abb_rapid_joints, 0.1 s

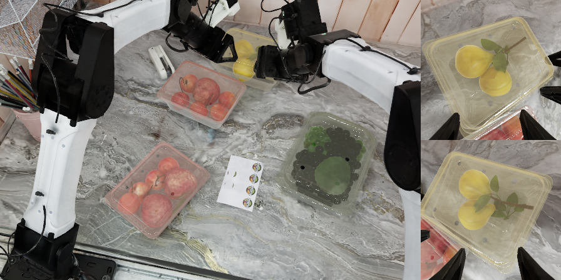R joints 29 128 103 -26 -4 19, 504 -19 94, 50 35 -79, 26 -93 -25, 63. L joints -14 132 112 -39 26 12, 527 96 104, 34 -54 -77, -61 -75 25, 68. Camera -111 6 720, 53 10 -84, 19 -98 1
T_ROB_R: MoveAbsJ [28.8,128.1,102.7,-26.2,-4.0,18.5], vmax, fine, tool0;
T_ROB_R: g_MoveTo 63.2;
T_ROB_L: MoveAbsJ [-13.9,132.0,111.9,-39.1,26.4,12.2], vmax, fine, tool0;
T_ROB_L: g_MoveTo 67.6;

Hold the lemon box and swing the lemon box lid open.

T_ROB_R: MoveAbsJ [28.5,128.2,107.6,-30.2,-5.3,17.9], vmax, fine, tool0;
T_ROB_R: g_MoveTo 62.8;
T_ROB_L: MoveAbsJ [-14.1,132.5,116.4,-41.8,27.9,12.3], vmax, fine, tool0;
T_ROB_L: g_MoveTo 67.2;
